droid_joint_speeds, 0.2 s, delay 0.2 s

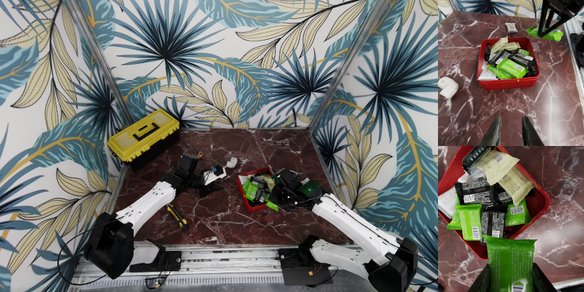R joints 34 61 51 -60 7 64, 200 -194 138, 33 9 -94, -47 -85 -24, 39. L joints -29 77 51 -21 41 35, 251 42 173, 12 -83 -55, -99 -16 2, 22. Camera -109 70 895, 62 -3 -78, -2 -100 2

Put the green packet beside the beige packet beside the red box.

[0.53, -0.41, -0.50, 0.03, 0.25, -0.23, 0.57, 0.00, 0.00, 0.00, 0.00, 0.00, 0.00, 0.74]
